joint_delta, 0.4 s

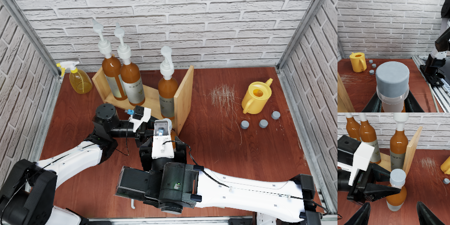R joints 81 94 96 -70 61 65, 204 6 317, 88 3 -46, 4 -100 0, 64. L joints -25 90 45 42 67 2, 274 4 251, -5 -100 -2, -100 5 4, 29. Camera -49 -22 892, 52 2 -86, -2 -100 -3

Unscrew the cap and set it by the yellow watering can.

R500507510480515511499 L495506473521500495471
